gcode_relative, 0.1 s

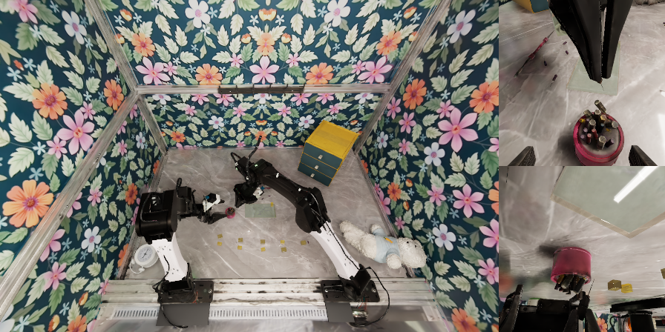R 327 120 77, -27 48 -84, -84 -54 -4, 5. L 325 190 47, 22 -91 -35, -98 -22 -3, 69. Camera -113 62 906, 63 0 -78, 0 -100 -1

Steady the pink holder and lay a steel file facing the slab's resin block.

T1 G91 G1 X-0.4 Y-5.6 Z-0.8 A-1.0 B-2.4 C1.9 S0.0
T2 G91 G1 X-1.4 Y2.9 Z12.5 A1.1 B1.2 C1.8 S69.6
